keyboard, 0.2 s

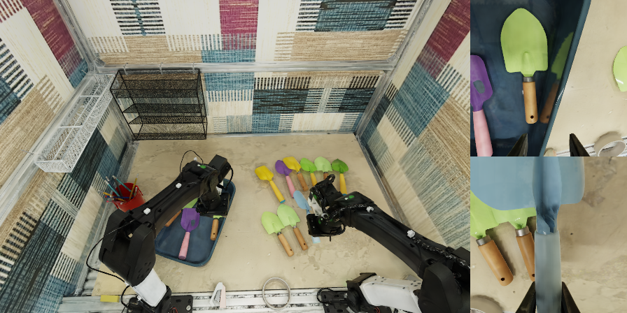R 263 799 328, -12 99 12, 99 11 9, 23. L -66 754 371, 16 99 0, 98 -16 -9, 43. Camera 876, -1 77 64, 100 1 0

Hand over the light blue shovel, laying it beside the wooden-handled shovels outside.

R> d6 f13 s5 l2 x23 L> a3 f3 s7 j4
